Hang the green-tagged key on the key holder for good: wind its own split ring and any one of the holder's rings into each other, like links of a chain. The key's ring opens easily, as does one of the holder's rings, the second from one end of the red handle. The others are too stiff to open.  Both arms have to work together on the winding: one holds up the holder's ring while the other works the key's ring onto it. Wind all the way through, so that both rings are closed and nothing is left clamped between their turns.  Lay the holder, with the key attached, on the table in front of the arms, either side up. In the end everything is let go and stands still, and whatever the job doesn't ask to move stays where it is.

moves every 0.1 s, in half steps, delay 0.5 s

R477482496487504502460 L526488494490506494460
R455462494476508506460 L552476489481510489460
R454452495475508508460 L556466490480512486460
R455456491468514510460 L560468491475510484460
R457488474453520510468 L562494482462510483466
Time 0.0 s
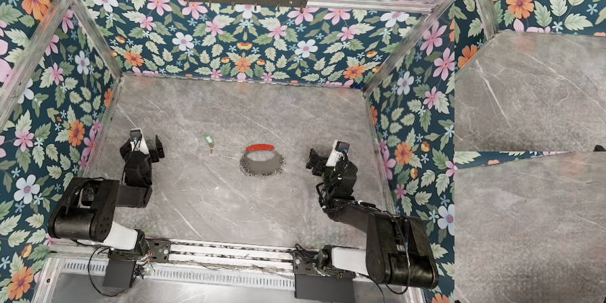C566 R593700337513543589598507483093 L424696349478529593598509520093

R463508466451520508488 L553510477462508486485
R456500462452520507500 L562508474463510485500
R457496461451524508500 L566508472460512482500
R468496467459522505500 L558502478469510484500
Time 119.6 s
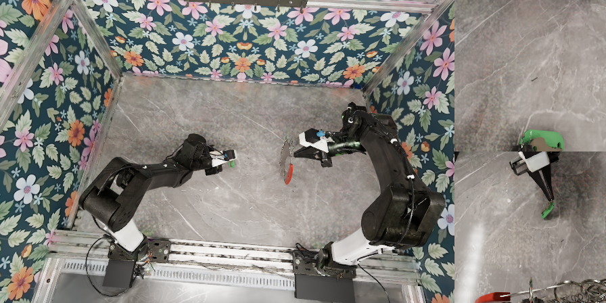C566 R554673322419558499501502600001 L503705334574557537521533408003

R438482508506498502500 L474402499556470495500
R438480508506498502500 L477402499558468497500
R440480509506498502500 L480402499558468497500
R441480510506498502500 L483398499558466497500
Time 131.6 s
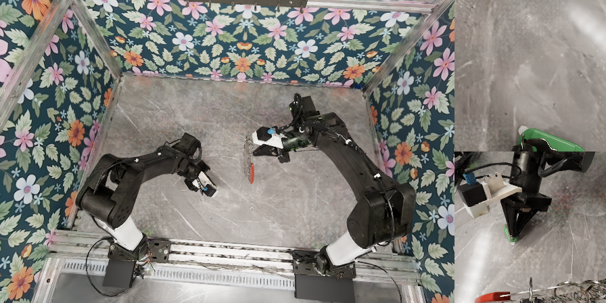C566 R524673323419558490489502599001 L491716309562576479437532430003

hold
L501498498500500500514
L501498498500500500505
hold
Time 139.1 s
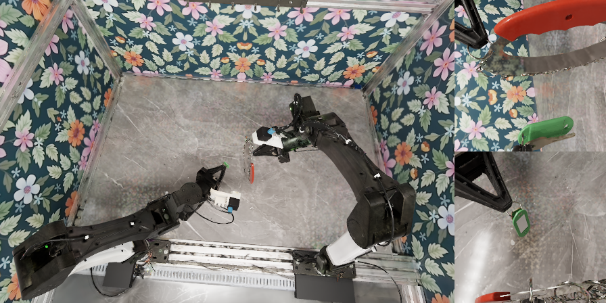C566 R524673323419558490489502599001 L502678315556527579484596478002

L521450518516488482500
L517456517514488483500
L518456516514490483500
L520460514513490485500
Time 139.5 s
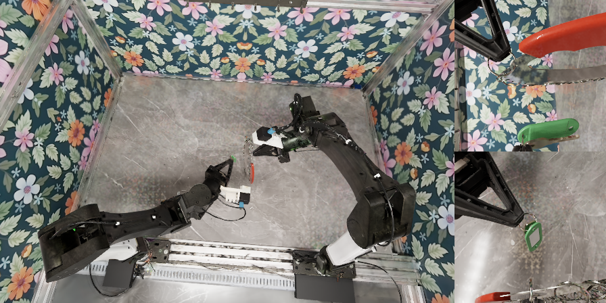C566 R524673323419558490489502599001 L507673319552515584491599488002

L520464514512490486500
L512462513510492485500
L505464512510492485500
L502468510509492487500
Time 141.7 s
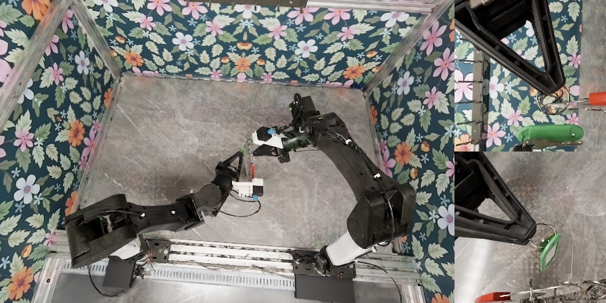C566 R524673323419558490489502599001 L513667322547502588504600496002

L493504502475486450500
L495506503481490463500
L495512503486494480500
L495516503491496492500
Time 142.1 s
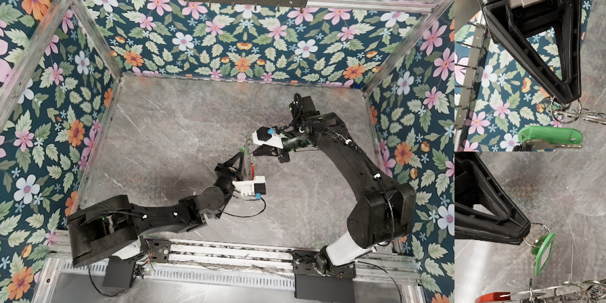C566 R524673323419558490489502599001 L514666321542501591526596487002

L497516503493498499500
L499516502
L499516502
L499514502
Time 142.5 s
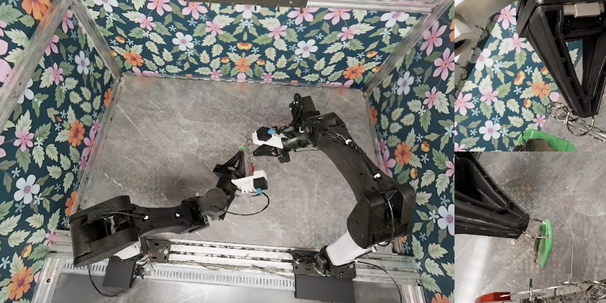C566 R524673323419558490489502599001 L513664321538500593546587481002

L499510502
L499506502
L499504502
hold
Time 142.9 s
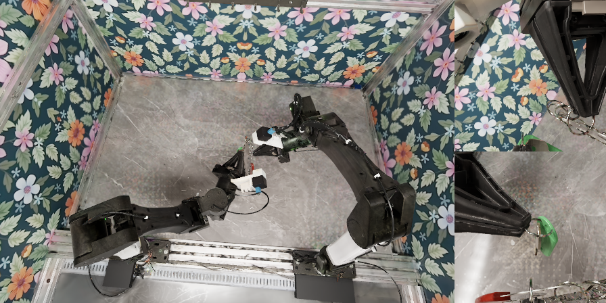C566 R524673323419558490489502599001 L513665321537501593548585480002

hold
hold
L473508488492512506500
L448514477484524513500
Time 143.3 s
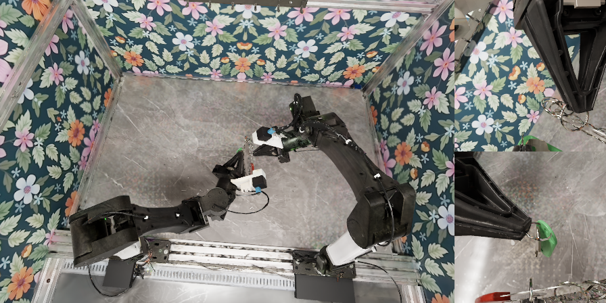C566 R524673323419558490489502599001 L513666321537502593547586479001

L450512476485522511500
L444514473482528511500
L449536467476536519500
L437556460470542527500
L442554454467546527500
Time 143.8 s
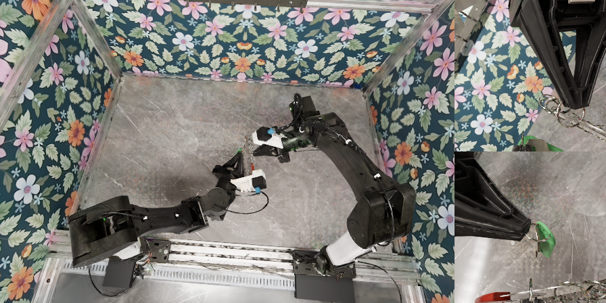C566 R524673323419558490489502599001 L510667320541506591543587475001

L457564445465550528500
L464582441462554533500
L465592433462554536500
L464592428462556536500
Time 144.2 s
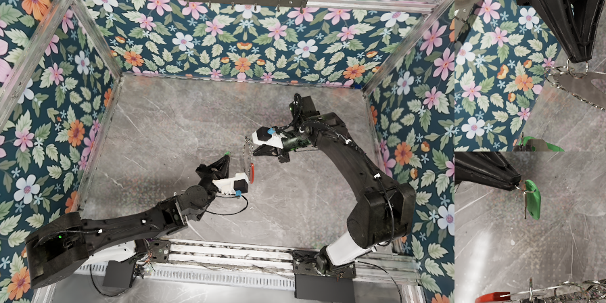C566 R524673323419558490489502599001 L499666317550515586537586464001

L468586420463558531500
L471580420464558530500
L475572421464558527500
L481562424466558524500
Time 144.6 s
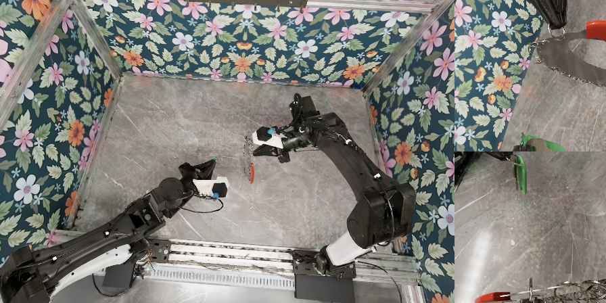C566 R524673323419558490489502599001 L490669314562531572521582447001

L489550433470558519500
L494546440470560517500
L497548451470558517500
L502544457471558515500
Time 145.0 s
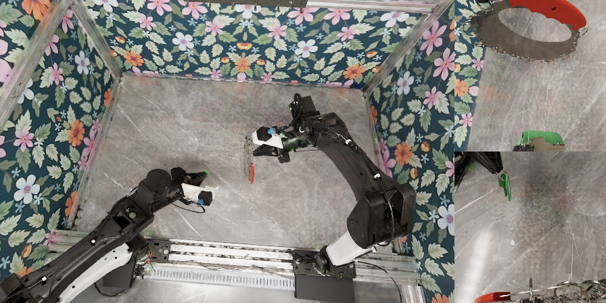C566 R524673323419558490489502599001 L483681306568552551497572430001

L507540464473556514500
L507536470474556512500
L507538477473554511500
L506542481473552511500
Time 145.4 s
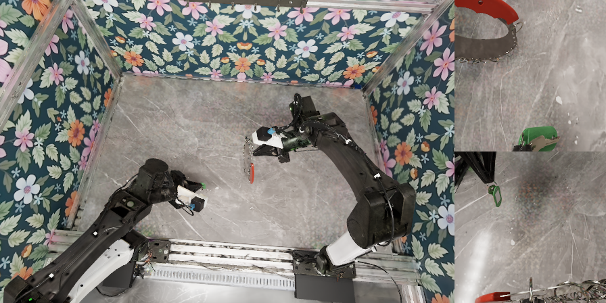C566 R524673323419558490489502599001 L480690301569567525473557422001

L512540489480538504500
L518534494487524497500
L526528501492514494500
L535522514495510490500
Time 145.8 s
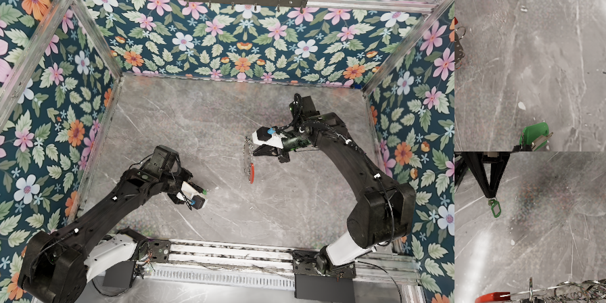C566 R524673323419558490489502599001 L482698301564577498449540424001

L536526520496508492500
L533526517498506493500
L523522504497504495500
L520516501497504495500
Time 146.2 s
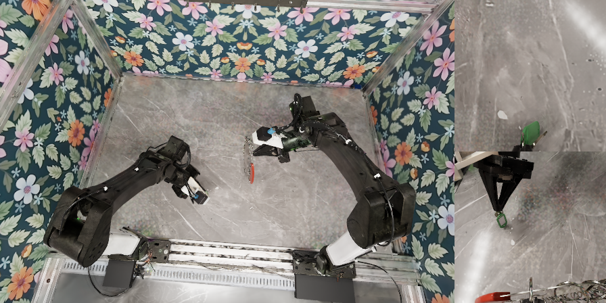C566 R524673323419558490489502599001 L483706303559579484438531428001

L517512501497502495500
L514514502495502496500
L513510498495502496500
L511508496494502498500
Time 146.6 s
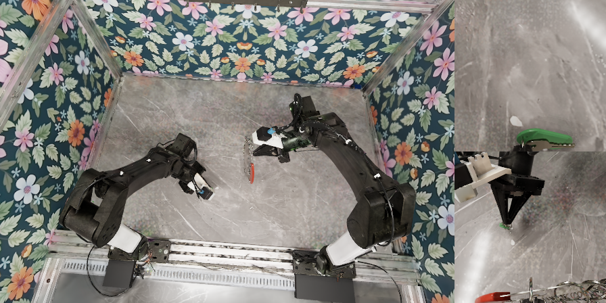C566 R524673323419558490489502599001 L488711307559579482437532429001

L511508496494502498500
L510508495494502498500
L506510492494502498500
L508508491494502498500
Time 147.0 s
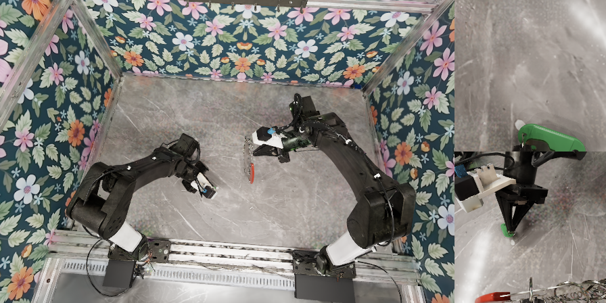C566 R524673323419558490489502599001 L489714309560578483437533430001

L506506490494502498500
L505504488494502498500
L503500487494502498500
L502500486494502498500
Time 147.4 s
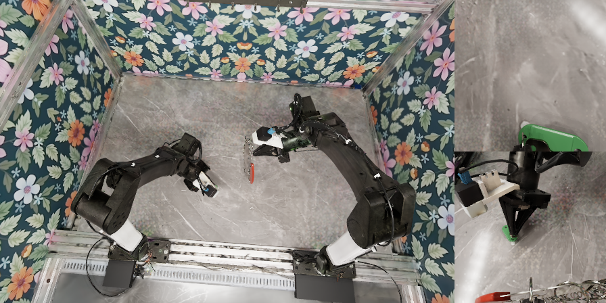C566 R524673323419558490489502599001 L490715310560578483437533430001

L500500484493502499500
L500500484493502499500
L500500484493502499500
L500500484493502499500
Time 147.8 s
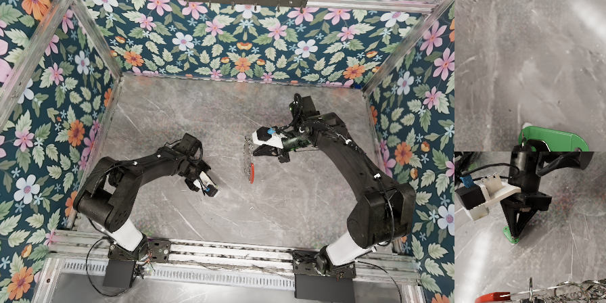C566 R524673323419558490489502599001 L491716311560578484437534430001

L500500487494502498500
L501500490494502498500
L499500492
L500502494
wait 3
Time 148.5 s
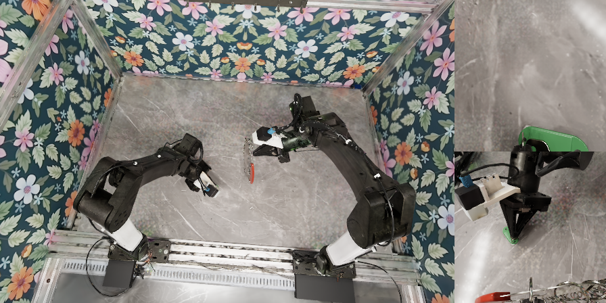C566 R524673323419558490489502599001 L491715310561577483437534430001

hold
L499500502502500501514
L499500502502500501507
hold
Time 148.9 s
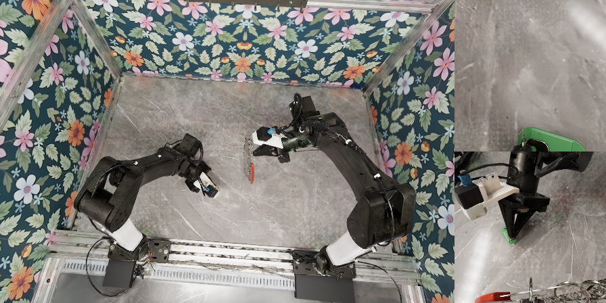C566 R524673323419558490489502599001 L491716309561577481437533429001

hold
hold
hold
hold
hold
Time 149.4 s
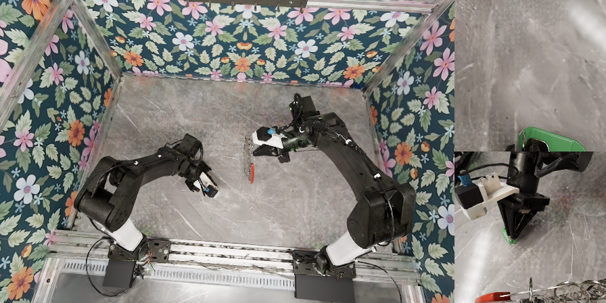C566 R524673323419558490489502599001 L491716309561577481437533429007

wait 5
L500502500505498504500
L501502498508496506500
L501502498509496511500
L503500500511492512500
L502496507515490510500
L502498507515488510500
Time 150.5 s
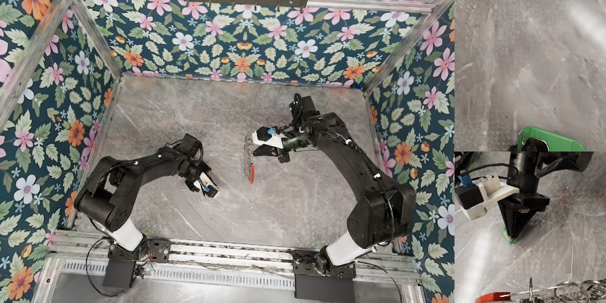C566 R524673323419558490489502599001 L491716309561577481437532430007

L501498508510490506500
L501496511507492504500
L501496511506494500500
L502494510504496498500
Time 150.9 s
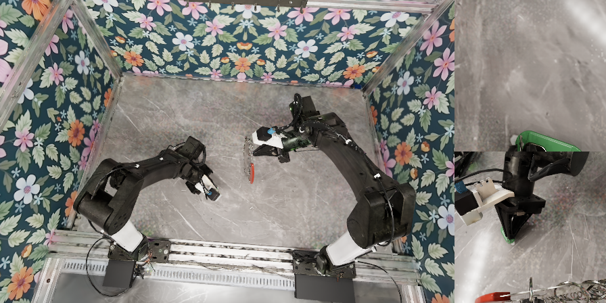C566 R524673323419558490489502599001 L492717307555582484435531431007

L504492508504496498500
L502492507
L503494505
hold
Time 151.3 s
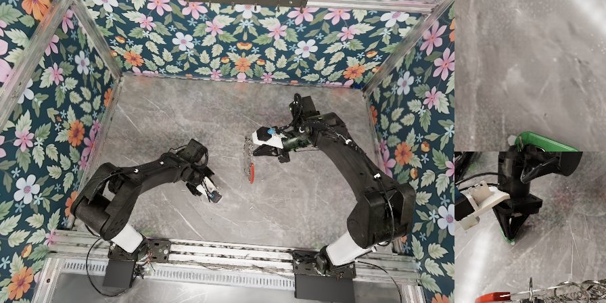C566 R524673323419558490489502599001 L491718307552584488435530430007

hold
hold
hold
L500502497
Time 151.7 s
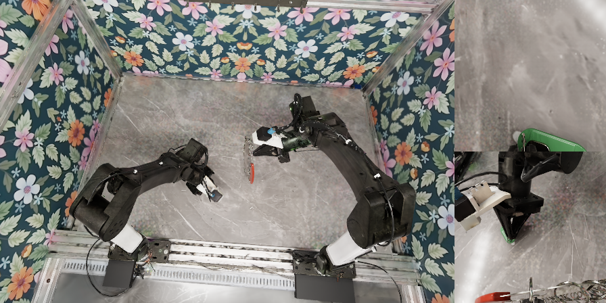C566 R524673323419558490489502599001 L492717309553584490436532430007

L500502497
hold
hold
hold
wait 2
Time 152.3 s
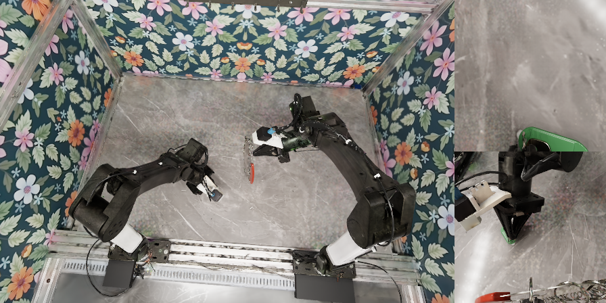C566 R524673323419558490489502599001 L492717309553584490437532429007

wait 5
L500502500500500500495
L500502500500500500495
hold
hold
hold
L500502500500500500506
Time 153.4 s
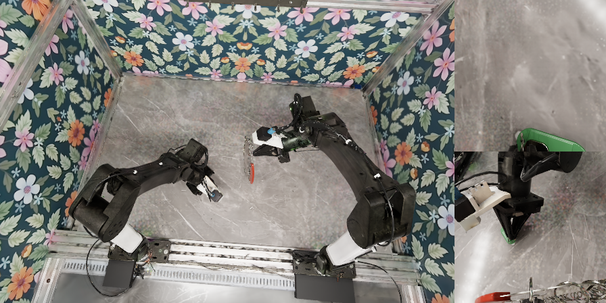C566 R524673323419558490489502599001 L492717309553584490437532430003

L500502500
L500502497
L500500497
L494462498505490494500
L487424497512482489500
L487396500520474483500
L492388509522470480500
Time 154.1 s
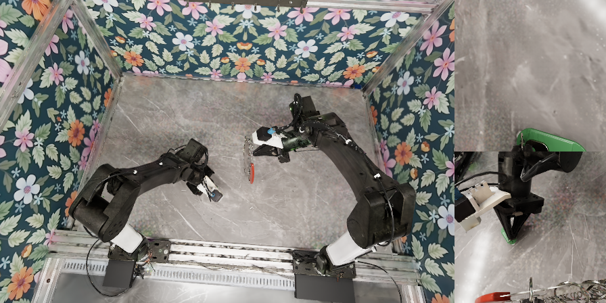C566 R524673323419558490489502599001 L492717309553584491437532430002

L494410508520466480500
L495430509518464479500
L500438513519462477500
L506434521525460474500
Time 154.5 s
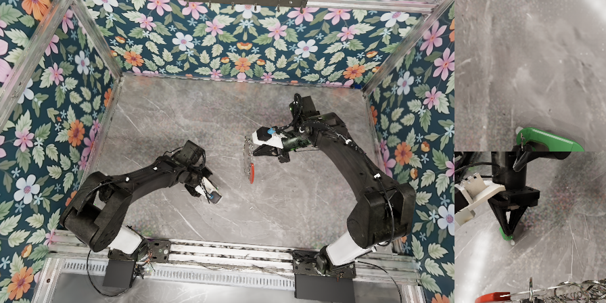C566 R524673323419558490489502599001 L491708307558582499442540429002

L511430527529458472500
L510430532532456472500
L507430535533454470500
L506428539534452469500
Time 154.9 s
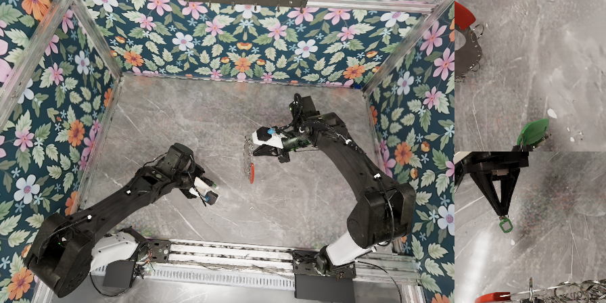C566 R524673323419558490489502599001 L489696306564575517458553426002

L505426541534452466500
L505422544535452464500
L504418545537450463500
L505414544540450463500
